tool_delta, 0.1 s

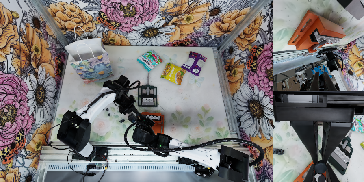R 21 783 147, -33 53 78, 73 -38 56, 18. L 8 788 168, 63 67 -39, 74 -37 56, 9. Camera 912, 1 94 35, 100 -1 0

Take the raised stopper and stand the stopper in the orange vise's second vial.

R500500500500500500495 L500500500500500500511
